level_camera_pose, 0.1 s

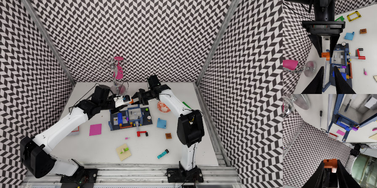R -61 663 485, -86 50 1, 24 44 -87, 30. L -104 636 446, 64 61 47, 25 42 -87, 24. Camera 880, -1 77 63, 100 1 0
R485666371414550501524544413030 L474659362564561547525542413024

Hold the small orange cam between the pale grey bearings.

R485666371414550501524544413020 L476660364565559548524543413024
